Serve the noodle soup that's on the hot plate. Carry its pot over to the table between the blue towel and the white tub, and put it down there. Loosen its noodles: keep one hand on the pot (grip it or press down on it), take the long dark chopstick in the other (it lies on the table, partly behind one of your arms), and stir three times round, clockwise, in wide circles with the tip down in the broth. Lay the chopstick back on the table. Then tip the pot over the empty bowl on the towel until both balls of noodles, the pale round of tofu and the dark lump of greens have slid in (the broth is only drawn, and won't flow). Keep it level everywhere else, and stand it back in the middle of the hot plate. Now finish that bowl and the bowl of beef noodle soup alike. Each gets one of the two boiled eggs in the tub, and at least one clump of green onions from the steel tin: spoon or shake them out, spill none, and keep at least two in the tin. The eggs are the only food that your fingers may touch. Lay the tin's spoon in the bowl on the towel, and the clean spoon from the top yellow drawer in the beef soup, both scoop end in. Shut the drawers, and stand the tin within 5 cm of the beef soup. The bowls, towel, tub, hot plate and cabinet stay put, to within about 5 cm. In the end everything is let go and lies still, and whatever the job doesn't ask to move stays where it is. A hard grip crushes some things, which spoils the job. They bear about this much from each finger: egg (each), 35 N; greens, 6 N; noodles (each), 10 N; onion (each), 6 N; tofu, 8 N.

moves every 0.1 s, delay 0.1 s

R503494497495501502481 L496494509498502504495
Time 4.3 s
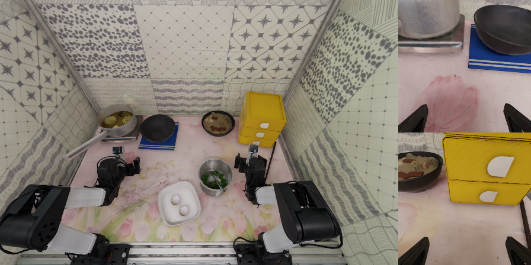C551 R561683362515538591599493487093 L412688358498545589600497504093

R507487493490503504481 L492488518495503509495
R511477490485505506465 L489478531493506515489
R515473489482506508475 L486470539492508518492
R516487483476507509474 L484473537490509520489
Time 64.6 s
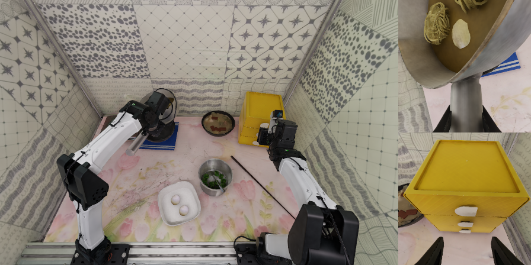C551 R577648374513549586599497487058 L444649377475580554584546471030

L553475518508513460490
L555469518510514459490
L557464517511516458490
L557460515512518457490
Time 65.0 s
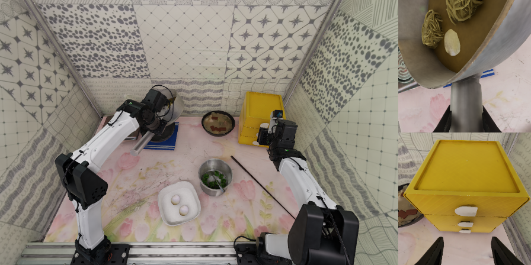C551 R577648374513549586599497487058 L451651378495585552592524470030

L557455511513521456490
L556447507515523455490
L550440506517523462490
L546434507520521469490
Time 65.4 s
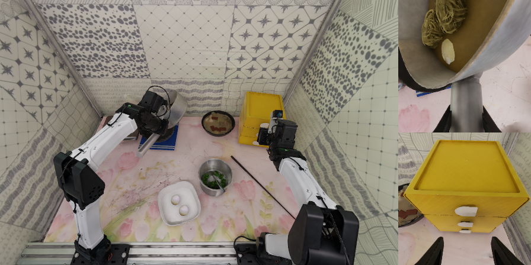C551 R577648374513549586599497487058 L457656379515586548595500470030

L542430509522521474490
L540430510523520477490
L538432508522521478490
L537435507521521480490
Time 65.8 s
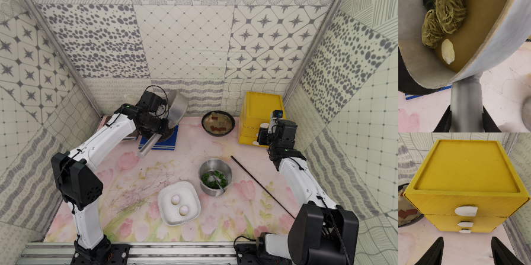C551 R577649374513550586599497487058 L459655380521585548595493471030

L542434506522523473490
L546438506522525466490
L548445508521526461490
L549455510520526458490
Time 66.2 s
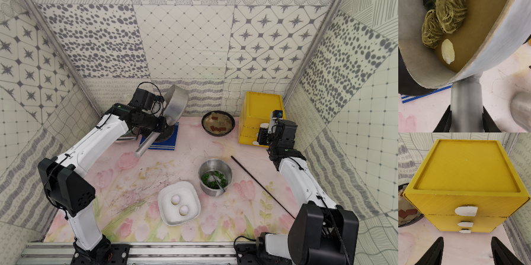C551 R577649374513550586599497487058 L460647377533579552593484466030

L550461510519527457490
L547461506520528456490
L546454502521529455490
L542446498524530454490
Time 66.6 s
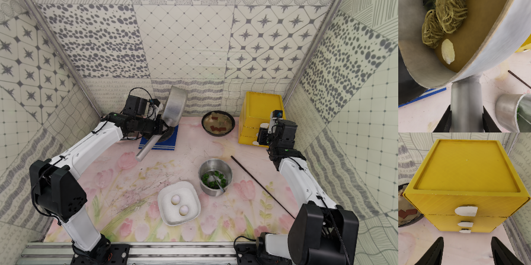C551 R577649374513550586599497487058 L461652377551570550586462466030

L542434499528530461490
L542424500532529468490
L542418501534529474490
L541419500535529476490
